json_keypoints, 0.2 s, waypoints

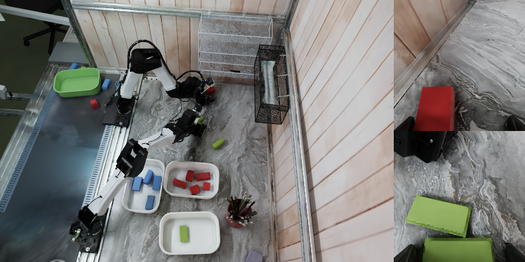R 395 257 13, 35 67 -66, 89 -46 0, 88. L 444 457 19, 71 47 -53, 47 -87 -13, 90. Camera 451 -510 1233, -4 51 -86, 100 8 0
{"right": {"points": [353.4, 176.9, 92.3, 347.2, 282.1, 13.4, 442.8, 232.2, 13.2]}, "left": {"points": [359.6, 400.6, 83.3, 470.4, 408.8, 12.2, 418.4, 504.3, 26.6]}}

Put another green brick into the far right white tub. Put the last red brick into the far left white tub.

{"right": {"points": [352.8, 177.2, 93.5, 345.5, 281.6, 13.6, 441.8, 231.8, 13.3]}, "left": {"points": [359.3, 401.7, 83.6, 470.8, 409.9, 13.7, 418.9, 505.4, 27.9]}}
